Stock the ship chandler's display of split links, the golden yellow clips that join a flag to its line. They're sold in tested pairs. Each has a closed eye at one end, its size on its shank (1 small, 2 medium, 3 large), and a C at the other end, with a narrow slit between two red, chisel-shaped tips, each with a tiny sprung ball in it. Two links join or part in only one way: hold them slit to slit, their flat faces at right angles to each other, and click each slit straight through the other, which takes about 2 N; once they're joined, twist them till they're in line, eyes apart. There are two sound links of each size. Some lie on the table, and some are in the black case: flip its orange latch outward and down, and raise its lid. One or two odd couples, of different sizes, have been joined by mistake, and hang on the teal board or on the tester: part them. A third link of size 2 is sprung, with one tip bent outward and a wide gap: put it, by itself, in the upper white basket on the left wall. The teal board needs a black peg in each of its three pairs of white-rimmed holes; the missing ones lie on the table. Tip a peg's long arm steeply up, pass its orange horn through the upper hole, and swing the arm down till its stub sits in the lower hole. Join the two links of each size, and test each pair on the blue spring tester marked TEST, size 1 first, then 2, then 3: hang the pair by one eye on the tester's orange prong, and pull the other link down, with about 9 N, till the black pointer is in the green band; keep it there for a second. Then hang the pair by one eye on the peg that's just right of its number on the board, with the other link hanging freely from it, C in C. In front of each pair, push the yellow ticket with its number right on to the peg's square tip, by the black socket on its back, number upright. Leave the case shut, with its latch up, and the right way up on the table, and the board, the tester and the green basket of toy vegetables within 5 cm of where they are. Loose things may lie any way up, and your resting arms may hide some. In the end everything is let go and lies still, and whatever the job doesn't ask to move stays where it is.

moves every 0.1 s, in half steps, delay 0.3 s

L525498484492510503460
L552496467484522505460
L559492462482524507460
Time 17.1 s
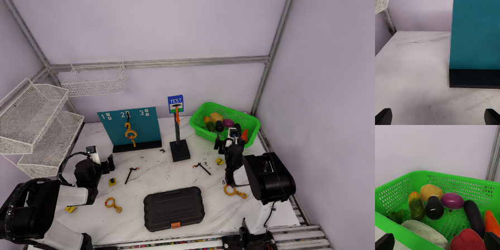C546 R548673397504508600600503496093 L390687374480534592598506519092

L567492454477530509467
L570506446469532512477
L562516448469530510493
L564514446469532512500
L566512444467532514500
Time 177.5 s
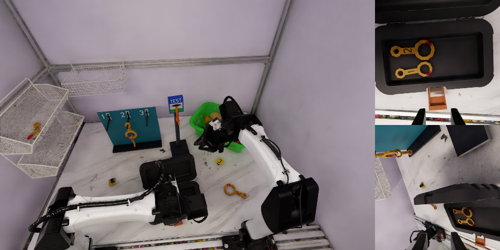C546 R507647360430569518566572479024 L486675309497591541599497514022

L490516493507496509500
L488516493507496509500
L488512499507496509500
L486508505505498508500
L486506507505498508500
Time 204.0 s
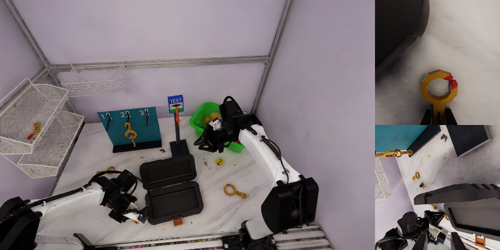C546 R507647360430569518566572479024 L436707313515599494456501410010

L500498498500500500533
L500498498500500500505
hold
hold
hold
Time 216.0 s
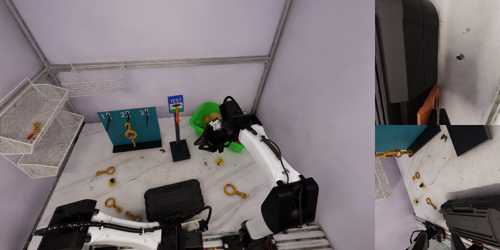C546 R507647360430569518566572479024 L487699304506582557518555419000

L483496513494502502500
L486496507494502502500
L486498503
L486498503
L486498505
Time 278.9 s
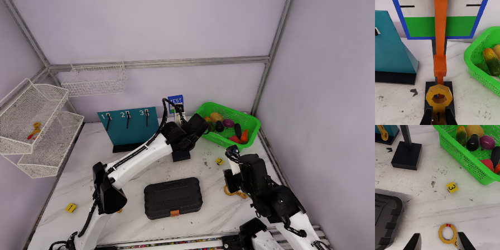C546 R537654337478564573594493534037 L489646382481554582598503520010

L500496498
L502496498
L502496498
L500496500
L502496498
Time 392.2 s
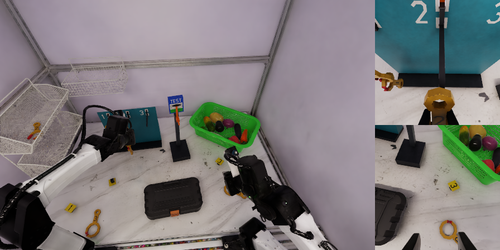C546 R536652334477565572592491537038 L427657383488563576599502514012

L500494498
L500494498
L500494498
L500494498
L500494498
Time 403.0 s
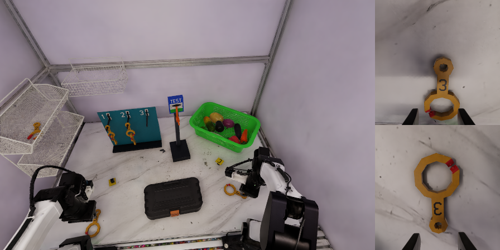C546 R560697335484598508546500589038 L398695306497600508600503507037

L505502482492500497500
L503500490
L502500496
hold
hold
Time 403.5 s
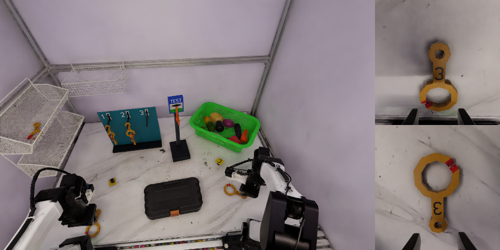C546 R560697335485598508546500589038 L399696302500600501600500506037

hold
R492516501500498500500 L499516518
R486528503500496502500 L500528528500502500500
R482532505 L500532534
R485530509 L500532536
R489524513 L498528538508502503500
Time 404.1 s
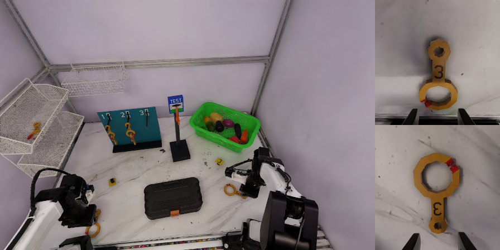C546 R559698335485599507545500589038 L399697302500600499600500506037

R493522512 L498524534510502503500
R495516512 L498520530508500503500
R495514510 L496518524508500503500
R495512510 L497518518506500502500
R495514508 L497518514
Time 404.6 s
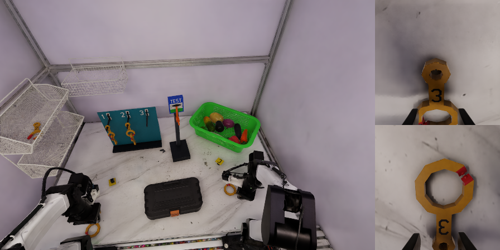C546 R557704334484599506544502590038 L400703305501600497600500505037

R496516506 L497518512
R496512506 L497516512
R496508506 L497510512
R495502508 L497506512
R496502506 L497502512
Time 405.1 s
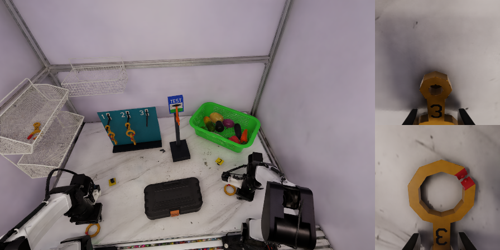C546 R557707335484599507544501590038 L400706306501600497600500505037

R496502506 L497502510
R496502506 L497502508
R496502506 L497502508
R496502506 L500500506
R496502506 L500500504
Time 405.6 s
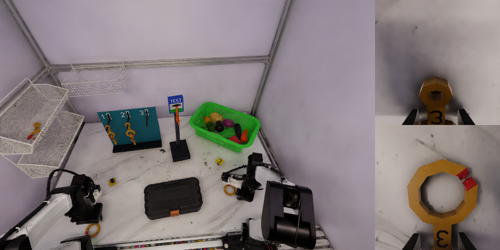C546 R557708335484599506544501590038 L400707307500600498600500505037

R496502506 L500500504
R496502506
R496502506
R496502506
R496502506504498500462 L500500500500500500462
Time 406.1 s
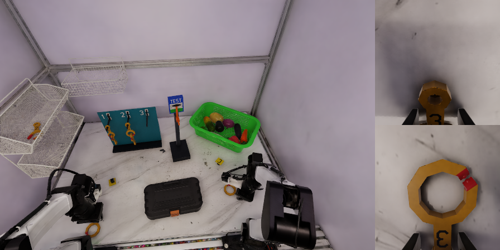C546 R557708335484599506544501590038 L400707308500600500600500505037

R496502506504498500462 L498500500500500500462
R494502502500498502483 L498500498500500500484
R494502500500498502486 L500500498500500500485
R494502500500498502486 L500500498500500500485
R494502500500498502486
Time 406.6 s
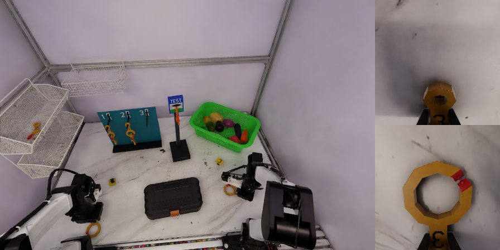C546 R558708336485599508544500590015 L400707308500600500600500505015

R490468493 L502468502502498498490
R489436489502500502490 L504438504504498496490
R463406484516496507490 L513410519515494489490
R441388486529494510490 L522394533523490481490
R417386479539490517490 L534394534528488472490
R404392472539490523490 L542398533528488466490
R401400476538492525490 L546396537531490462490
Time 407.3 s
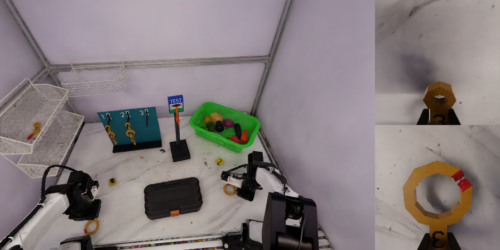C546 R555700334485598512543496590015 L400699310501600505600499505015

R403404482536492526490 L549394543535492460490
R414418500534494524490 L547394545535494460490
R425424519537496520490 L547396545535496460490
R444438532535500516490 L540412539530498466490
R445434545541500519490 L539412541530500468490
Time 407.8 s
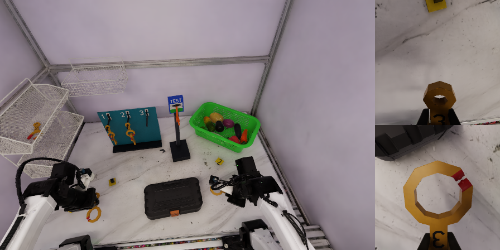C546 R537683327472590533531476592015 L406682316517596524598480509015

R442430552547500521490 L541406543532500468490
R443434548545498521490 L537408543532500470490
R441436548545496521490 L537400545536502470490
R439436550545496523490 L537396549538504468490
R441436548545494523490 L535398548538504470490
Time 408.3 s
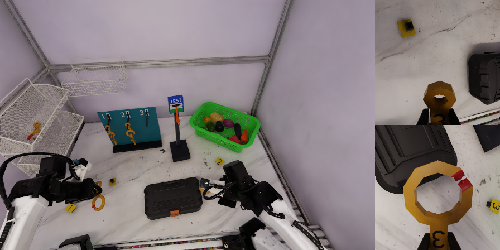C546 R525677328463582543525464590015 L412669322533587538592462507015

R437430548546494527490 L537390553540508471490
R433424548546492529490 L539388553540510471490
R433422546544492529490 L539390551540512473490
R429416547546492533490 L545386551542512471490
R425412545550490535490 L551386551544510469490
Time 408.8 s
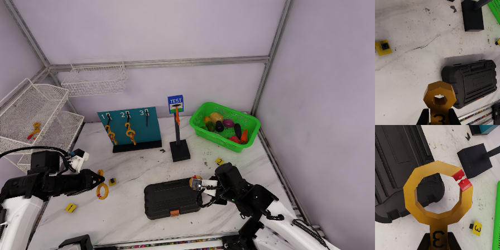C546 R516673332454571553520450584015 L417656328545575549585448501015

R431412542548490533490 L549392547542510471490
R429404541548488535490 L559392546544506471490
R425398543550488539490 L567390544546502469490
R429402537548488537490 L566398538544502471490
R428400533547486541490 L562404540542496469490
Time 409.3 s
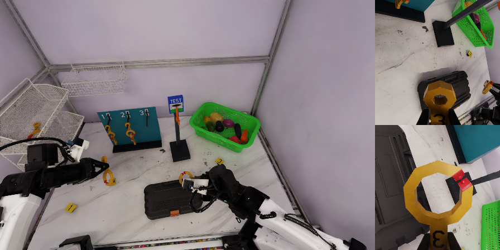C546 R505669336442557559519439577015 L424645335556560557577436491015

R426392533549484543490 L559404548540490467490
R430388529547486543490 L555408544540490471490
R426384527547482545490 L553396546544488467490
R422380523549480549490 L553386548546484465490
R430384522547482547490 L549390541546486467490
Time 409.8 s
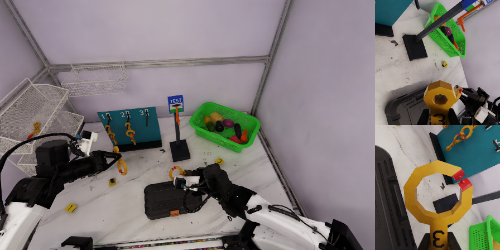C546 R494666341433542562520430569015 L438636340566542563565427480015

R431380518547482549490 L551384543546486465490
R433372516547482551490 L547384545547484463490
R437372512545482551490 L546386539545486463490
R441372512543484549490 L524400528540488471490
R445364512541486547490 L503408516534490476490
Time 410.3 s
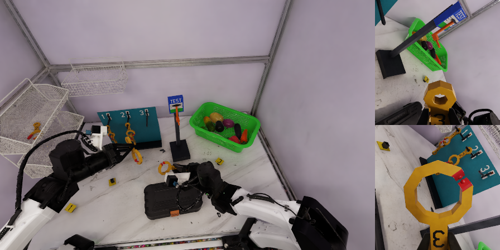C546 R482662346424524560523424561016 L450628346568524570555421473015

R449362513539488545490 L493418508529492482490
R459362511537490541490 L496430502527496486490
R465372510532494536490 L498436500525498488490
R471384508528496532490 L498440498523500489490
R473394508524496528490 L500446496521500491490
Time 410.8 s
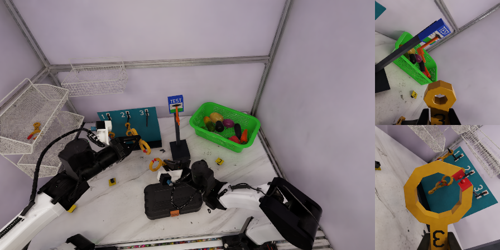C546 R472659349417510555527421555016 L455622350566512574549419469015

R477400509522498526490 L500454496516500493490
R477404509522498526490 L500462496514500493490
R477406509521498523490 L498470496510500495490
R479408509521498523490 L498478496506500496490
R486408507521498523490 L500488498
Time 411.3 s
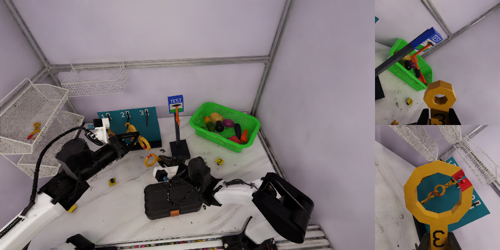C546 R468654351416504554530420553016 L455618351565505576547419464015

R488414503521498523490 L500496500
R492418501519498521490
R492418501519498521490
R492414501521498523490
R492414501521498523490
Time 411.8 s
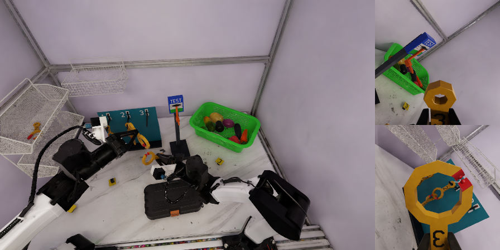C546 R466653352416503554530420552016 L455615350565500576545420461015

R494422500519500521490
R498442498513500517490 L500506500
R500464496509500511490 L502506500
R502480498506500506490 L500506500
R502486500 L500506500
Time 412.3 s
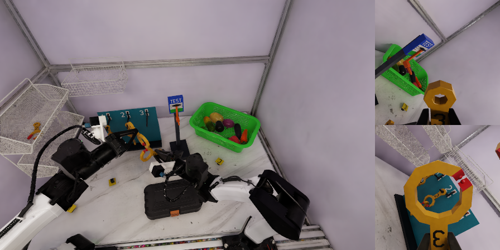C546 R465646353416495553535420548016 L455614350565499576545420461015

R502492500 L500506500
L500504500
hold
hold
hold
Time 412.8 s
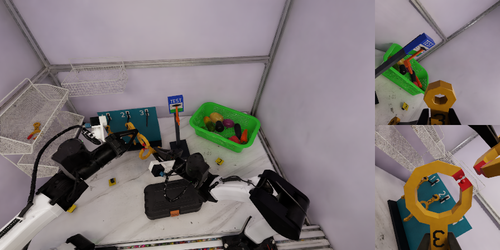C546 R465643353416490553538419546016 L455614350565500576545420461015

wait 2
R504500502498502500490 L498500504502498500490
R504502506498504500490 L494500506500496500490
R504498506 L494500506
R502496506500504500490 L496500506
R502498504 L496500504
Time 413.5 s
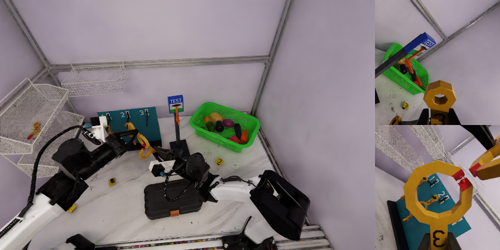C546 R465642352416490553538419545016 L455615350565501576545420462015

R502500504 L496500504
R502504504 L498500504
R502504504
R502504504
R502504504
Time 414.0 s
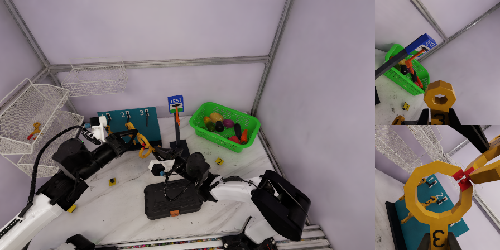C546 R465641352416489553539419545016 L455615350565501576546420462015

R502504504
R500504502
hold
hold
hold
hold
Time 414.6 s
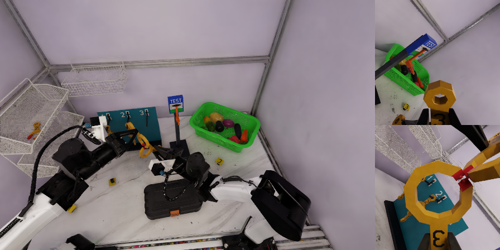C546 R465641353417489554539419544016 L455615351564501576546420462015

hold
R500500502
R502500504
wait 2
R502498502500502502490
R502494502
R500488504502502504490
R500482504504500504490
R500480504504500506490
R500478502504500506490
R500478502504500506490
R500474502505500508490
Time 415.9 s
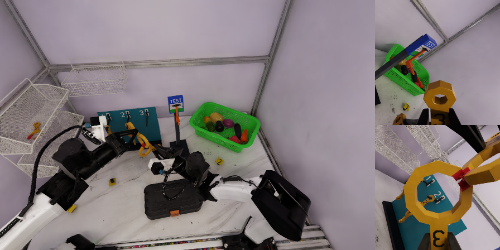C546 R465640353417488555540420544016 L455615351564501577546420462015

R498470502505500508490 L500506500
R498468502507500509490 L500508500
R498470502505500508490 L500508500
R500474500505498508490 L500512500
R500476500505498508490 L502512498
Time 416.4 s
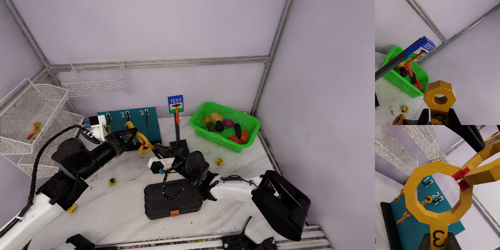C546 R465639354418487555541420543016 L455613351564499577545420461015

R500474500505498508490 L502512498
R500476500505498508490 L502512498
R500476500505500508490 L502512498
R500476500505500508490 L502512498
R500478500505500508490 L502514500
R500490500 L502508500
R500520500
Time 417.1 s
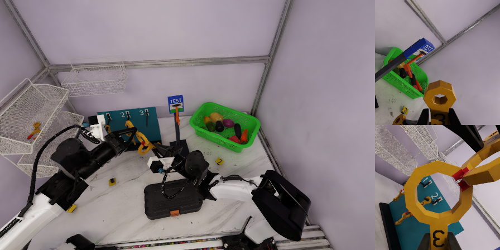C546 R465637354418486555542420542016 L454613351564499577545420461015

R498536502493500491490 L498490502506498498490
R498538502491500489490 L498490502506498498490
R498536502491500489490 L498490502506498498490
R498536502493500489490 L498490502506498498490
R498532502493500491490 L498490502506498498490
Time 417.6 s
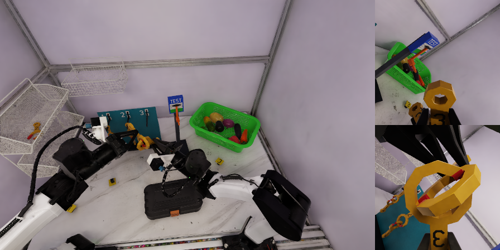C546 R465630354419477554547421538016 L455616351564503576547419464015

R500524500494500494490 L498494502
R500516500
R500506500
hold
hold
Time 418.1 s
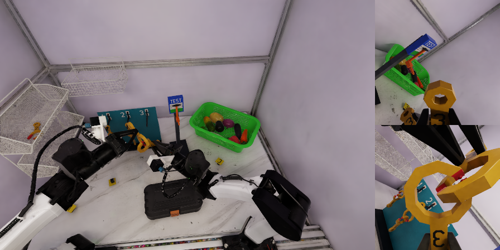C546 R465634354418482554544420541016 L455615351564501576546420462015

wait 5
R498502496488498507490 L504496496509502513490
R497508492473496514490 L511492493521502523490
R493512488463494520490 L513488491528502534490
R493514484454494523490 L513484491532502538490
R493514484454496527490 L513482489533502540490
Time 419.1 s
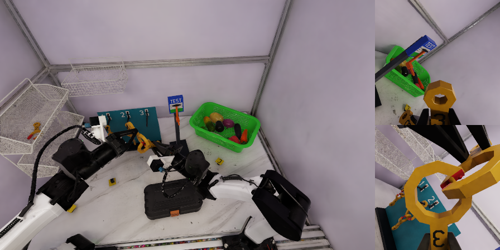C546 R464635354418483555545422543016 L455615351564500577548422460015

R495512486452498529490 L511478489535502542490
R495508488454498533490 L513476487535500542490
R495504490456500535490 L511472487537500543490
R493504489457500537490 L511474487537500543490
R493504489457502539490 L509476489537498543490
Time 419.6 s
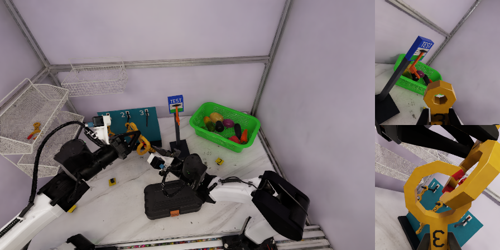C546 R462638350418486555552442563016 L457615350565501576563443447015

R493500489459502539490 L511478487535498540490
R495496492461504538490 L511478487535498540490
R498492494472504532490 L505478490528498530490
R498492494472504530490 L505478490528498530490
R498494494470504532490 L505478488528498530490
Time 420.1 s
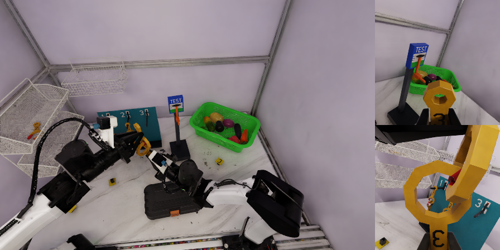C546 R460641348420487558559472576016 L459614348566501576573474437015

R498494494474502526490 L507476486524500526490
R500494498485502519490 L501476490517500517490
R502492500493502514490 L496476494509500509490
R502490500497502508490 L496476494506500502490
R500492498500502506490 L498478494
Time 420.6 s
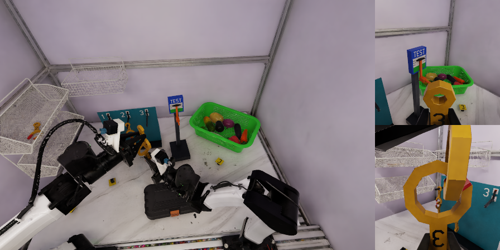C546 R458642346423486562563496578016 L461614347565501576576498435015

R500492498 L496478494
R500492498 L498480494
R500494498 L498488494
L500496496
hold
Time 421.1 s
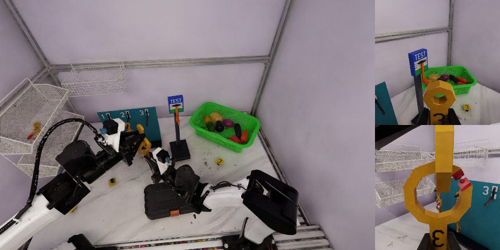C546 R459641346424485563564501577016 L461612347565501576576502435015

hold
hold
hold
hold
R500502500500500498527
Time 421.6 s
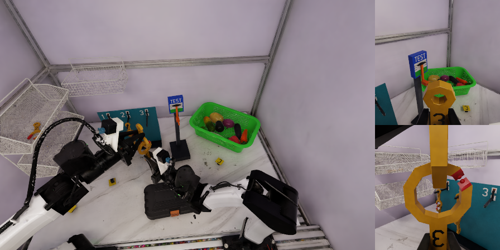C546 R459640346424483563564501577016 L460611346565500576576502435015

R500500500500500498527
R500502500500500498523
hold
hold
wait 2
R523506483
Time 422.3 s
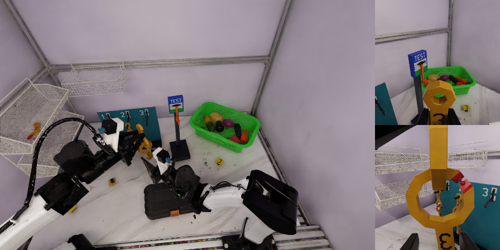C546 R459640346424483563564501577042 L460611346565501576576502435015

R548512465498502498500
R567514452
R581504461494508494500 L509506509490494499490
R586504476491514487500 L517514515478488499490
R571512489489514483500 L517518519474488498490
R572530497482518475500 L514530525468482500490
R574550505476520464500 L510540529464478502490
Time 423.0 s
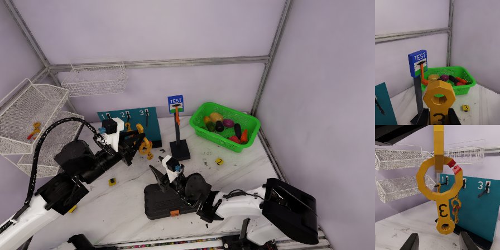C546 R469642339424485564564501577042 L461611346565501576576500435015

R568556506476520462500 L513538523468480502490
R576558505472520462500 L512542525466478504490
R582566505469522460500 L510546527464474504490
R570556505470520464500 L508540525468478504490
R578542507470522466500 L510544527468474506490
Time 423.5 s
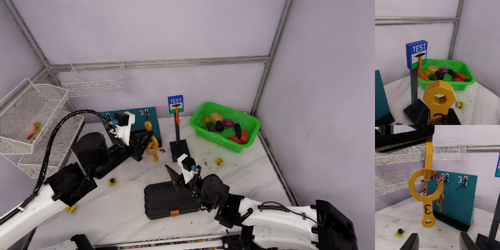C546 R483639337430495571572500570042 L467613349559514580581489443015

R584538507468526466500 L510548527465472508490
R576534507472522472500 L509542523469474508490
R584532501470524472500 L508548525469472510490
R590534500468524472500 L506554524469468512490
R578526499472522476500 L507548522473472510490
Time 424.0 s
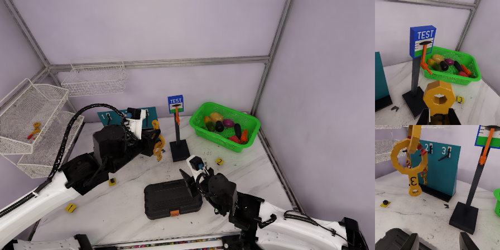C546 R497646336439519577578495562042 L472617354548528583587480456015

R586522496471524478500 L509554523473468514490
R593526494468524476500 L506558524473464516490
R580520495473522480500 L503548520477468517490
R585522490469520480500 L503556522477466519490
R585524484467520480500 L500562524478462523490
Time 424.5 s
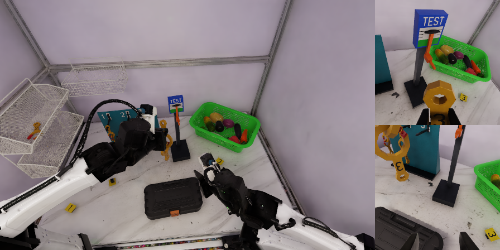C546 R511649336453538580584492553042 L478622359535542584593476473015

R573518485471516484500 L499554522483466521490
R575518481469516484500 L501562522484464527490
R580522479465516484500 L498566524484460531490
R569516480469514486500 L495552520488464529490
R537514480479504491500 L497562522492462534490
